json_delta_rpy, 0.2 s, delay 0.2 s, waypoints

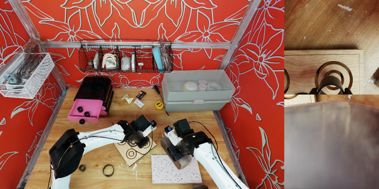R 205 -226 122, 20 13 -97, 54 -84 0, 65. L 289 -66 68, 24 -33 -91, -79 -61 1, 29. Camera -74 -65 877, 66 2 -75, 2 -100 -1

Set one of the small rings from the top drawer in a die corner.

{"right": {"position": {"x": 0.0, "y": 0.0, "z": -0.1}, "rotation": {"roll": 0.1, "pitch": -0.2, "yaw": 0.1}, "grip": 0.26}, "left": {"position": {"x": 0.7, "y": 1.2, "z": -2.2}, "rotation": {"roll": 0.5, "pitch": -0.1, "yaw": 0.2}, "grip": 0.26}}
